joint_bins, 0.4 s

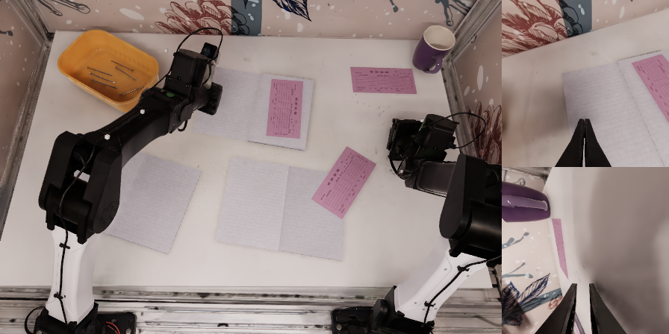R joints -16 114 49 30 -12 82, 469 -407 22, 82 -2 -57, -57 2 -82, 15. L joints -24 131 98 -12 0 0, 547 59 62, 64 -28 -72, -41 -91 0, 0. Camera -1 -3 854, 39 -4 -92, -2 -100 3

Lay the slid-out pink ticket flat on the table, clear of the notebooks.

115 106 118 104 86 94 21 128 128 128 129 128 128 0
